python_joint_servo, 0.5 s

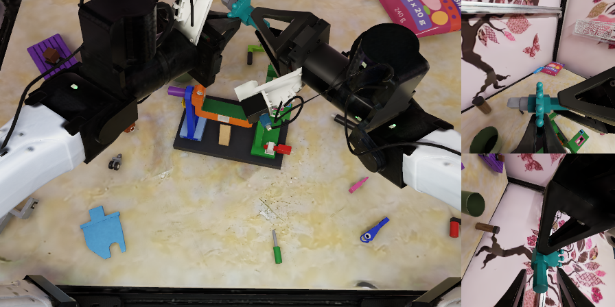R joints 30 83 52 31 -16 -104, 376 -28 299, 69 72 -1, -18 18 97, 41. L joints -33 84 66 2 11 2, 380 21 300, 70 -67 -25, -69 -72 0, 8. Camera -2 12 712, 41 1 -91, 1 -100 -1
right.servo_j([0.523, 1.457, 0.900, 0.547, -0.278, -1.820])
right.gripper.move(0.041)
left.servo_j([-0.576, 1.463, 1.160, 0.041, 0.198, 0.038])
left.gripper.move(0.008)

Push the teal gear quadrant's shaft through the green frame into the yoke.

right.servo_j([0.537, 1.468, 0.900, 0.565, -0.255, -1.819])
right.gripper.move(0.042)
left.gripper.move(0.000)
